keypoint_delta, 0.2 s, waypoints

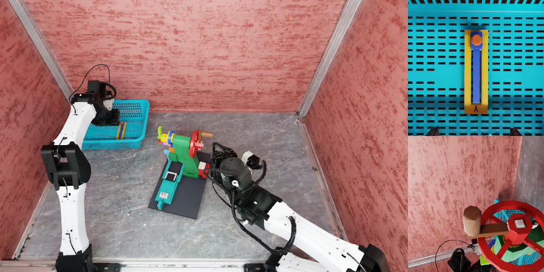R 41 599 428, -28 23 93, -5 97 -26, 36. L -398 760 691, -3 90 43, 100 1 4, 50. Camera 882, 1 78 63, 100 -1 0

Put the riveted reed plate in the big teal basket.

R500500500500496501500505499 L496454459506496509497497508
